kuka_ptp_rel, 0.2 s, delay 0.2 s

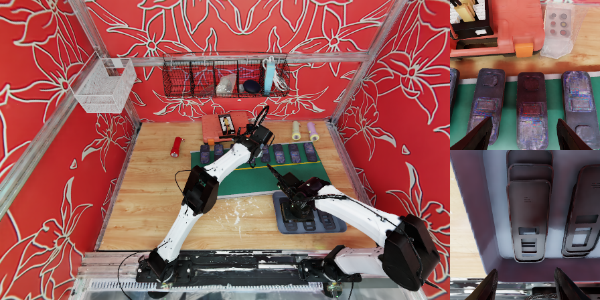R joints 36 78 50 -63 1 34, 168 -184 68, -2 -1 -100, 2 -100 1, 62. L joints -41 142 130 -47 -26 -35, 493 -33 94, 63 2 -78, 2 -100 0, 69. Camera -99 63 864, 61 2 -79, 0 -100 -2

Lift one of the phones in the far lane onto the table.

R: GRIP(61.6)
L: PTP_REL {A1 0.00, A2 -0.24, A3 -0.47, A4 0.20, A5 0.00, A6 0.00}
L: GRIP(69.0)
